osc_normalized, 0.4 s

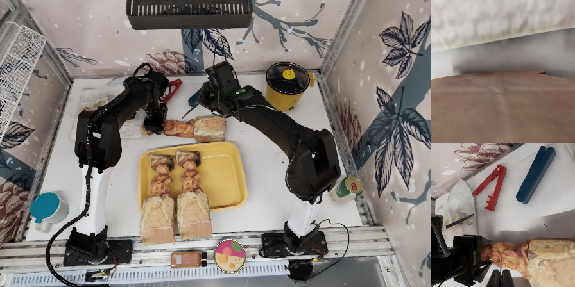R 440 -35 206, 62 41 -68, -12 -80 -59, 1. L 452 144 30, 8 -1 -100, 99 -14 8, 52. Camera -129 -45 883, 50 -3 -86, -4 -100 1

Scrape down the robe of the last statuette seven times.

[0.001, 0.001, -0.001, 0.000, 0.000, 0.000, 1.00, 0.000, 0.000, 0.000, 0.000, 0.000, 0.000, 0.75]
